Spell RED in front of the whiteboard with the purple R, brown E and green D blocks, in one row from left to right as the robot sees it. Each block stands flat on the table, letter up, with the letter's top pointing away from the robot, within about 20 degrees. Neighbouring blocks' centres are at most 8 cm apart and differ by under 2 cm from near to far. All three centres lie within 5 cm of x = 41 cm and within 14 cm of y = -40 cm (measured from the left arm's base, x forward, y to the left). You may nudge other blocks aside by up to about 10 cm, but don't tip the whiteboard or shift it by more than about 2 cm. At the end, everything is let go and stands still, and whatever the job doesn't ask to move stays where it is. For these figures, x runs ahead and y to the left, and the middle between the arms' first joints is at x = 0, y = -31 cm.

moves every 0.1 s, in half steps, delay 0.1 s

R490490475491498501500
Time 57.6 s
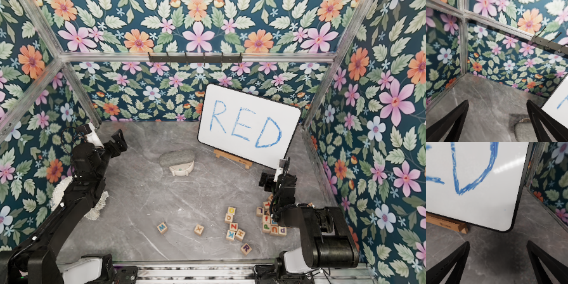C551 R568702370511541591599505486093 L406653380488514598594471515094

R479478452483498500500
R472464432476496500500
R468470422471496501500
R474490418461500500500
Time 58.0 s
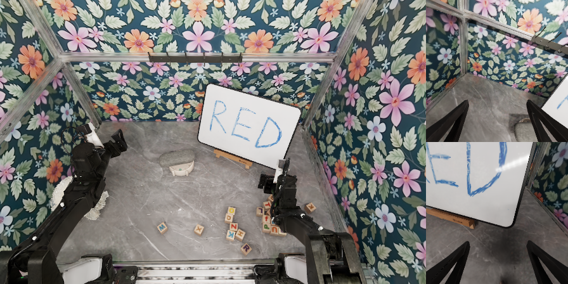C551 R564694362507544589599504490093 L406653380488514598594471515094

R476496417456502499500
R478492416456502499500
R481486413457502498500
R483486409457504498500
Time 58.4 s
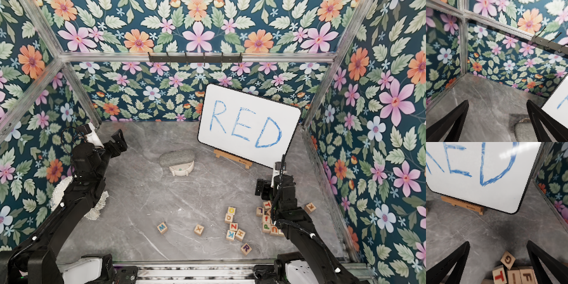C551 R558690352504559581600503493093 L406653380488514598594471515094

R484484407459504497500
R485482408459504497500
R488480409461504496500
R493480417463506496500
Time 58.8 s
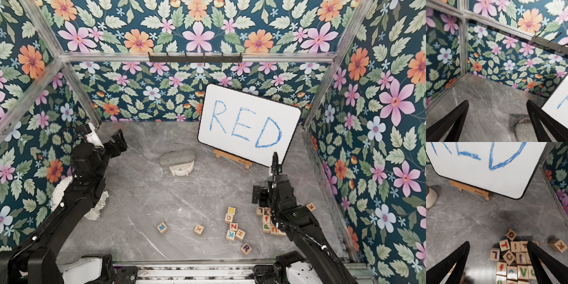C551 R552686340501573569600502496093 L406653380488514598594471515094

R496482425465506495500
R501484436465506495500
R503484444468506496500
R504488453468504496500
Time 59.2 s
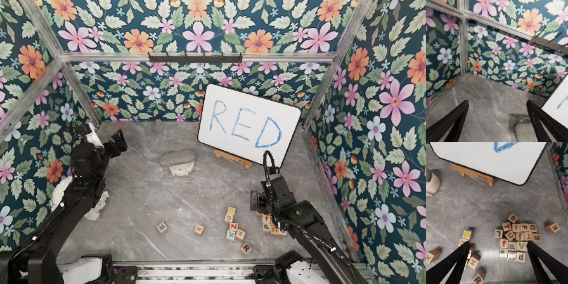C551 R549683331501582557600501496093 L406653380488514598594471515094

R502490457466502497500
R501488463467498498500
R498488465468498500500
R496488466470496502500
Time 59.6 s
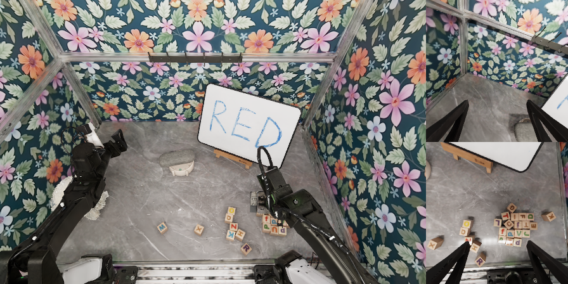C551 R549682327503591542600498497093 L406653380488514598594471515094

R497490468467496501500
R497486468468496503500
R495486469468494500500
R498490472477494502500
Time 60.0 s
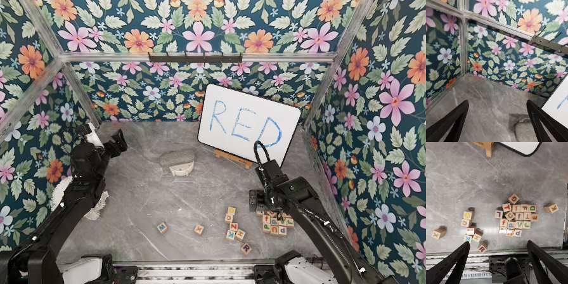C551 R548681325502596528600499497093 L406653380488514598594471515094

R501490477486494500500
R503492481493496500500
R502490486
R503488491
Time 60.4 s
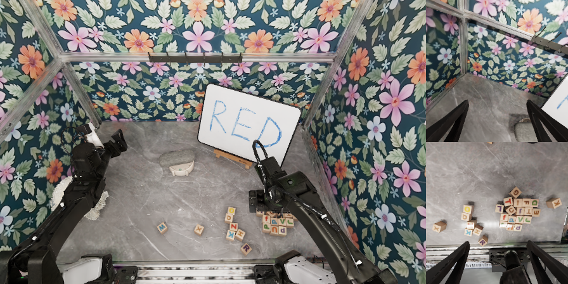C551 R547682323501598522600499499093 L406653380488514598594471515094

R501488492
R501490494
R502494496
R502496496
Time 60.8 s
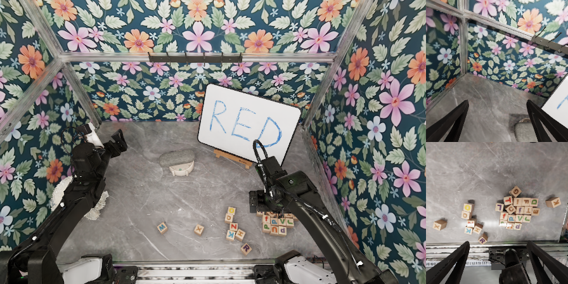C551 R548681322501598521600499500093 L406653380488514598594471515094

hold
hold
hold
hold
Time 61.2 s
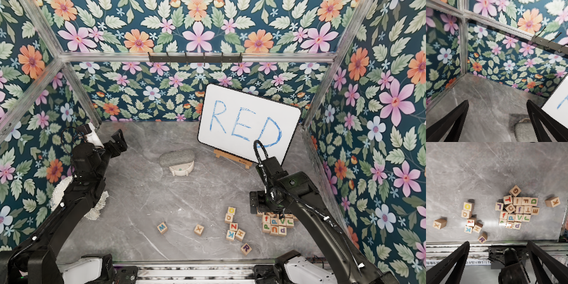C551 R548680322501598521600499500093 L406653380488514598594471515094

hold
R487518485497492500460
R474538467494484499460
R466556451492478499479
R463568443489478498500
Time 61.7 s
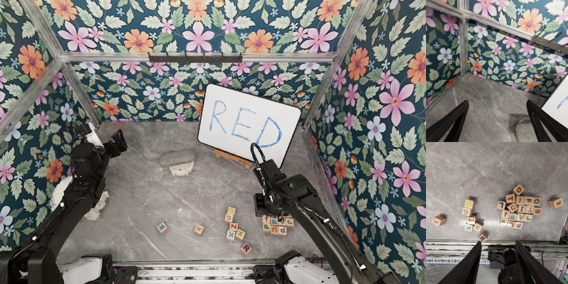C551 R545683318500598520600498509053 L406653380488514598594471515094

R462566449490480500500
R461566451491482501500
R462564453493482500500
R462564453493482500500
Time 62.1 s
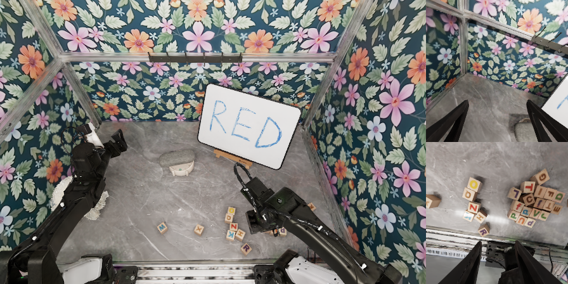C551 R539693308499599514597498524053 L406653380488514598594471515094

R465560461493484500500
R470556465493484500500
R476548473492484499500
R480544475491482497500
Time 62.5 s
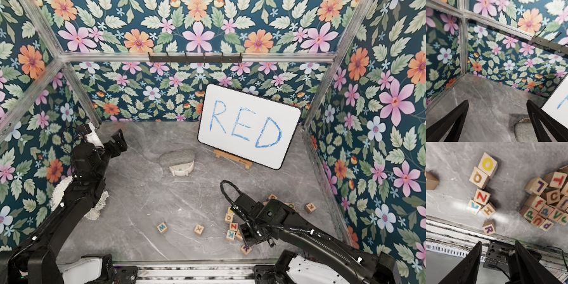C551 R534700302497599510593499537053 L406653380488514598594471515094

R486540480489480495500
R489538481489476495500
R493534483489474495500
R495534482490470492500
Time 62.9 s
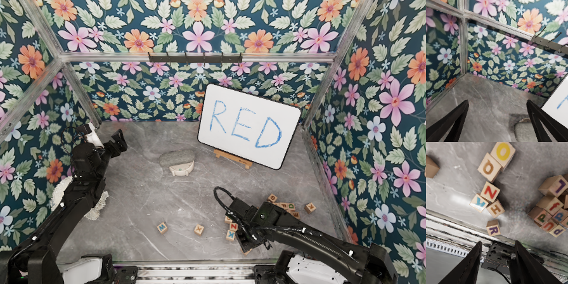C551 R532704300498600506589499545053 L406653380488514598594471515094

R499532484490470492500
R499532484490468492500
R502532486490470492500
R502532486489468491500
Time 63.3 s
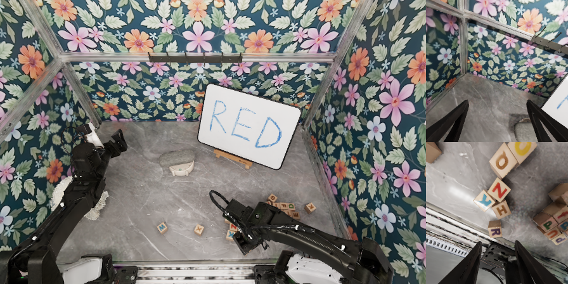C551 R531707299499600503582499557053 L406653380488514598594471515094

R504528488492476491500
R506522488493484493500
R506516488495492496500
R508516487495494496500
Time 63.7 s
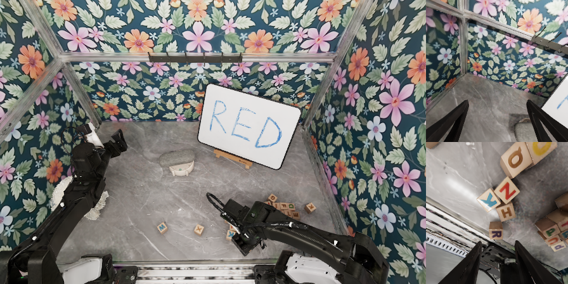C551 R530708299501600501577499564053 L406653380488514598594471515094

R508516487497496495500
R509516489497498495500
R508512490
R505508497
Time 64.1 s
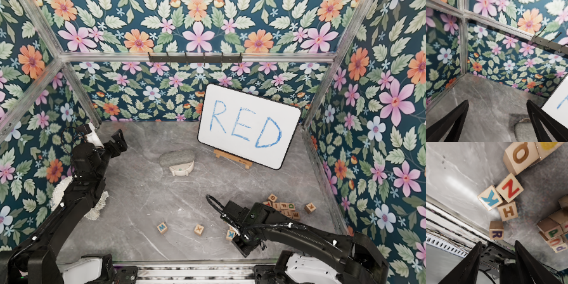C551 R531710298502600500576499565053 L406653380488514598594471515094

R503504498
hold
hold
hold
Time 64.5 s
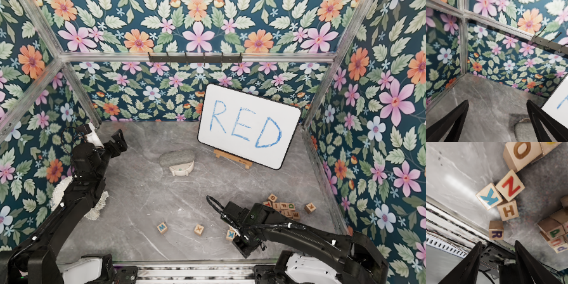C551 R531710298502600500576499565053 L406653380488514598594471515094

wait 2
R499512496
R497524492
R497530492
R496528498
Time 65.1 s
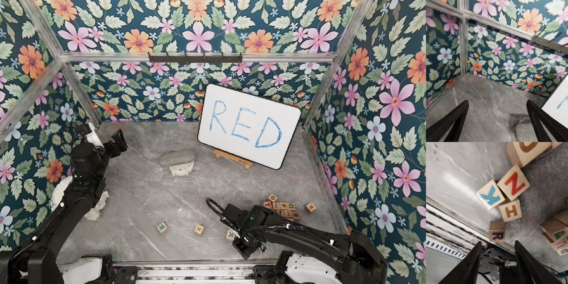C551 R532713296504600499575498566053 L406653380488514598594471515094

R492522503
R492512506
R492510506
R493512505
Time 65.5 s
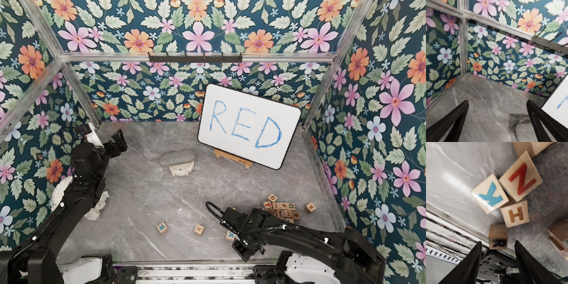C551 R531716296503600499575498566053 L406653380488514598594471515094

R497516502
R497518502
R495512503
R495506503
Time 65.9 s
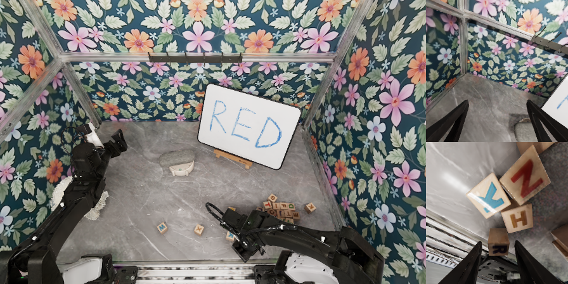C551 R532719296503600499575498566053 L406653380488514598594471515094

R495500503
R497500502
hold
hold
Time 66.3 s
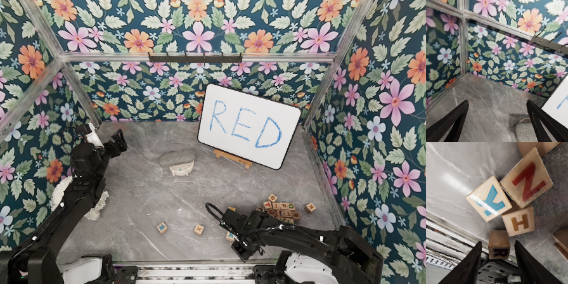C551 R531719296502600499576499566053 L406653380488514598594471515094

hold
hold
R500500500500500500460
R500498500500500500460
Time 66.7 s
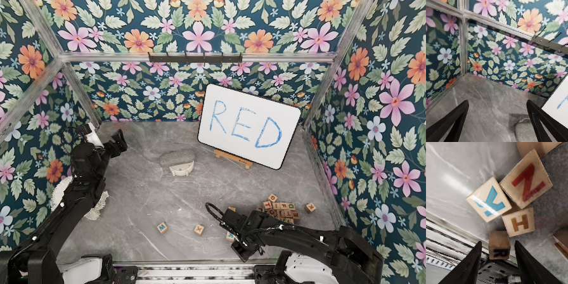C551 R531719296502600499576499565033 L406653380488514598594471515094

R500500500500498500467
R500500500500500500472
R500500500500500500472
R500500500500500500472
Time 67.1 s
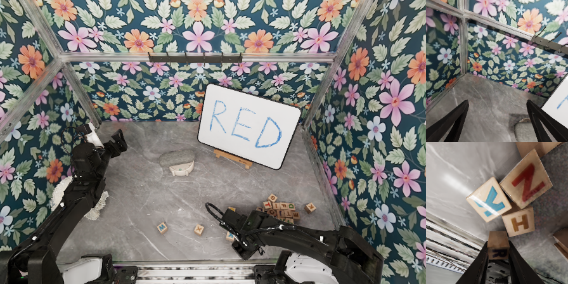C551 R531719296502600499576499565029 L406653380488514598594471515094

R501472502
R500442500
R490422514500492500490
R481414528501486502490
R476436543500480497490
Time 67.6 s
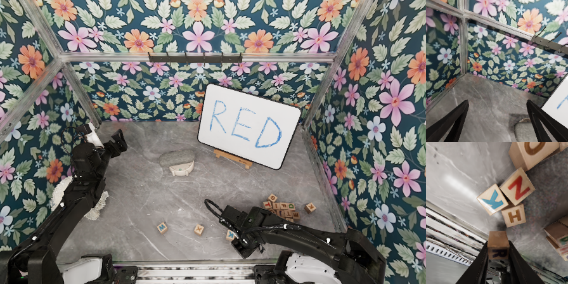C551 R528710299500600501575499567029 L406653380488514598594471515094

R476458553498474494490
R470476562498472494490
R462482568500470497490
R455484572503468500490
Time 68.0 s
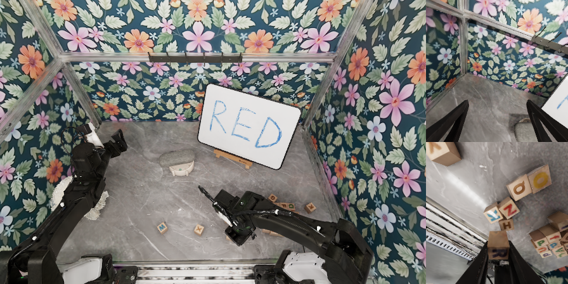C551 R523706307503600499568499573029 L406653380488514598594471515094

R452488578504468502490
R451490583505468504490
R449492584505468504490
R449492584505468504490
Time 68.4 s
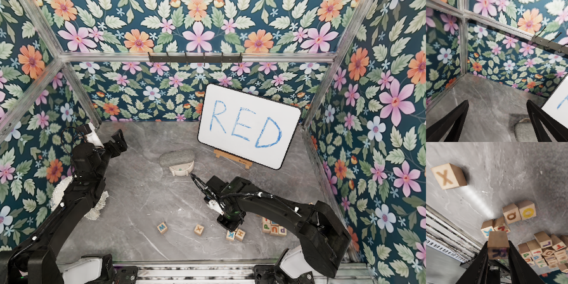C551 R516706318503600498558500582029 L406653380488514598594471515094

R449494584505470504490
R452494585507470503490
R453496584506470501490
R453494584506470501490
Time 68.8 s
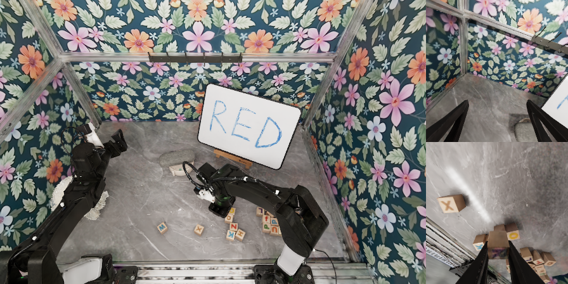C551 R507706329501600500547500589029 L406653380488514598594471515094

R455496582504470499490
R458496580504470499490
R463498577502470499490
R465498576500472497490
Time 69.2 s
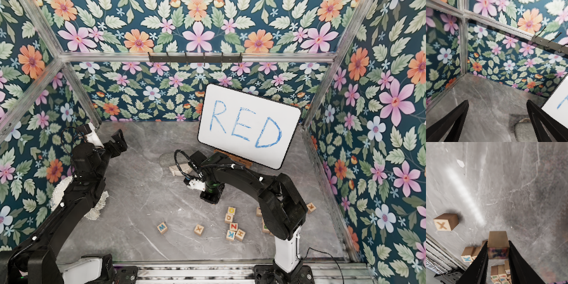C551 R498706342499600502535498594029 L406653380488514598594471515094

R465500576500472497490
R467504574499472496490
R469506571499470496490
R470512569498470494490
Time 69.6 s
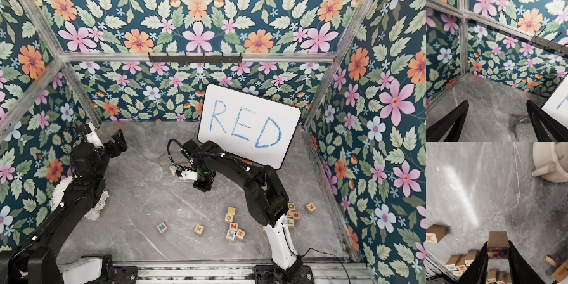C551 R490706355497600504523497597029 L406653380488514598594471515094

R474518567498470494490
R488516542498478494490
R496526532497480492490
R499528527495482493490
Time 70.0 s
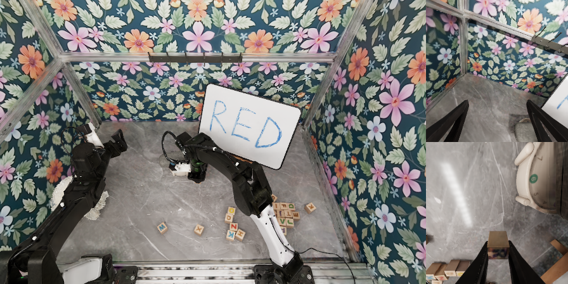C551 R485709363498600504512496599029 L406653380488514598594471515094

R490530538498482497490
R498528528498488497490
R506528515498490497490
R507526507498490497490
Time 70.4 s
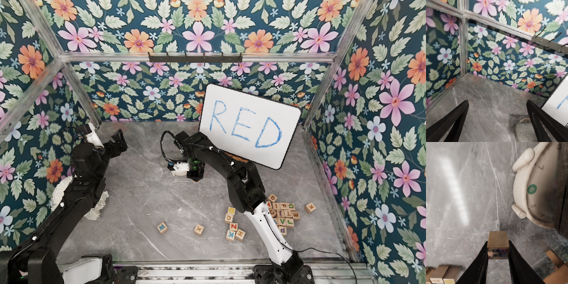C551 R483713367498600504506496600029 L406653380488514598594471515094

R506528508498492497490
R507534507498492497490
R507538507498494497490
R507540507498494497490
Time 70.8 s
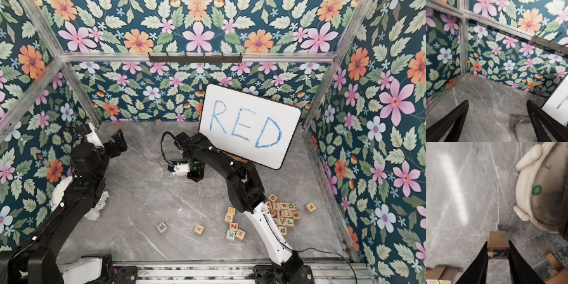C551 R483715367498600504503496600029 L406653380488514598594471515094

R505538511
R505536511
R507530510
R509524506
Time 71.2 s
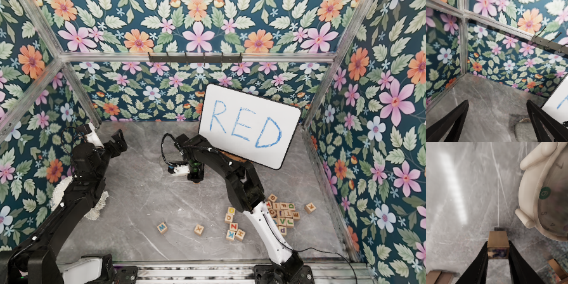C551 R482717368498600504501496600029 L406653380488514598594471515094

R509520506
R511520505
R511518505
R511516505
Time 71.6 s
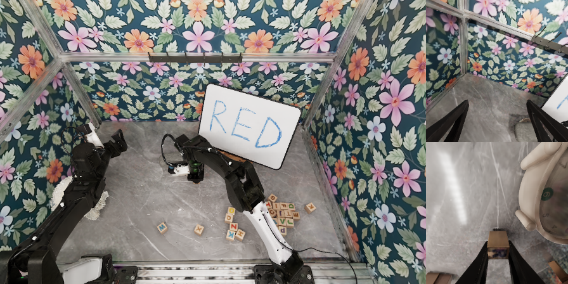C551 R483718368498600504501496600029 L406653380488514598594471515094

R507512503
R503508500
R504506502
R503506500499498498524
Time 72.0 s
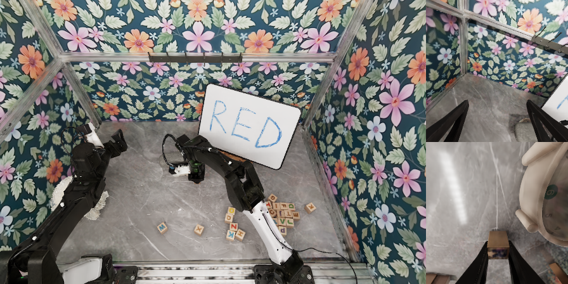C551 R483719368498600503500497600029 L406653380488514598594471515094

R503506500499500498524
R503506500500500500521
R498496501
R496486501
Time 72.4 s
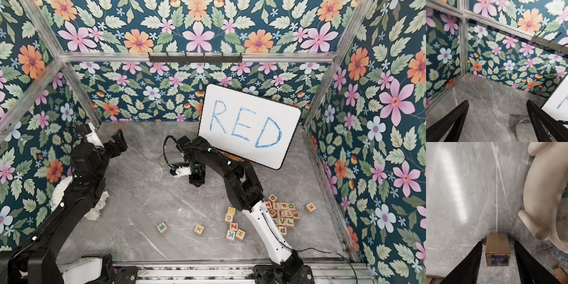C551 R484722368500600502500498600052 L406653380488514598594471515094

R494482502
R496454501
R496424501
R511404495
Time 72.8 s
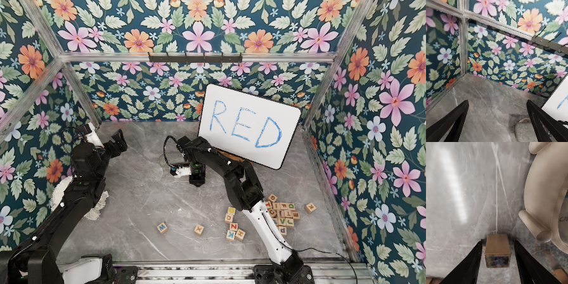C551 R484720369500600502500498600052 L406653380488514598594471515094

R530402487
R562426469496500498500
R579438462
R587452464
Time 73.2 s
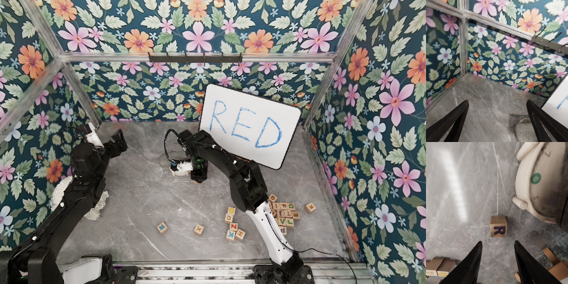C551 R490710366501600502501498600052 L406653380488514598594471515094

R582462467502502503500
R573470471506500505500
R568474475507500507500
R567478478507498507500
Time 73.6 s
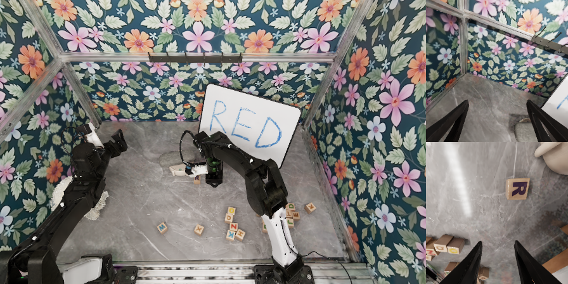C551 R506708359503600499502501600052 L406653380488514598594471515094

R567478480507498507500
R568480479507498507500
R569482476506498508500
R571482475505498507500
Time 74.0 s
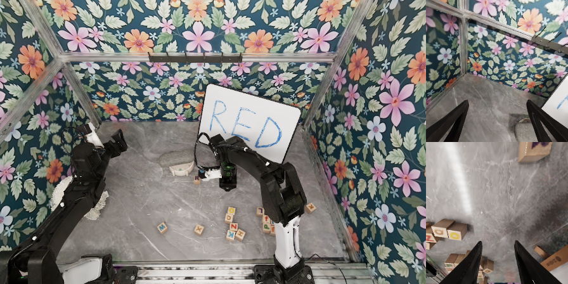C551 R519707354503600500504500600052 L406653380488514598594471515094

R569482474505498507500
R568484472505496507500
R569486469505496507500
R569488469503496505500
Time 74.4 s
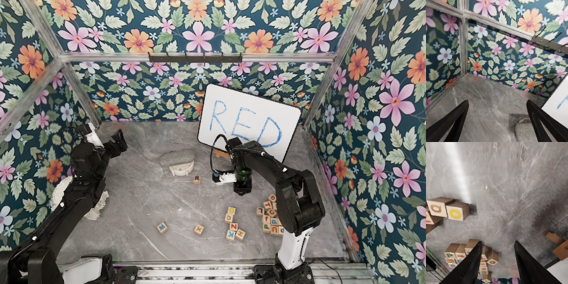C551 R533706349503600500505500600052 L406653380488514598594471515094

R569488469502496506500
R569490469502496506500
R570490468502494506500
R571490465502494506500
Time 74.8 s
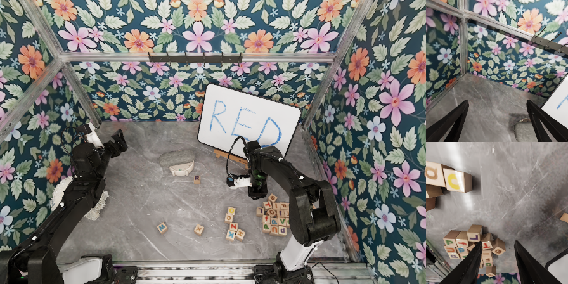C551 R547706345503600500507500600052 L406653380488514598594471515094

R569490466502494506500
R568492465502494506500
R568494465501492504500
R567494463501492504500
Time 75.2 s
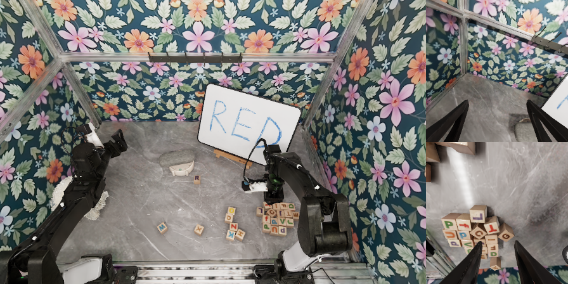C551 R560706339502600500508500600052 L406653380488514598594471515094

R568494465501492504500
R567496463501492504500
R567496463501492504500
R556498466501490504500
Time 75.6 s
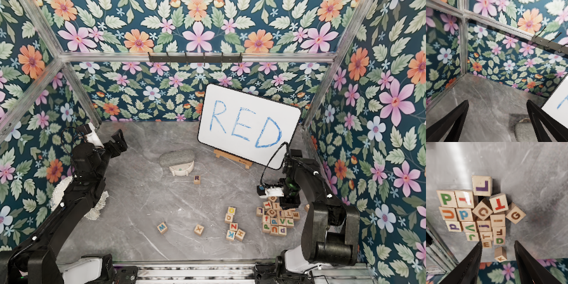C551 R574706334502600499509500600052 L406653380488514598594471515094

R548500471501490504500
R523498481501490504500
R517500483501492504500
R517500486501494504500
